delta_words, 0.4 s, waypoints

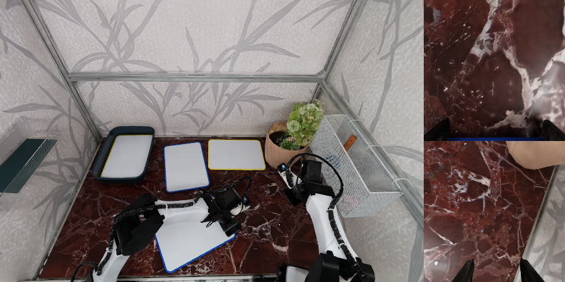R 342 737 430, 14 85 51, 83 -38 40, 44. L 101 870 368, 41 89 20, 45 0 -89, 84. Camera 888, 2 73 69, 100 -2 0

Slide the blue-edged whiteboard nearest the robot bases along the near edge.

R right 0 tipaway 0 open 1 L right 1 down 13 tipaway 1 open 1
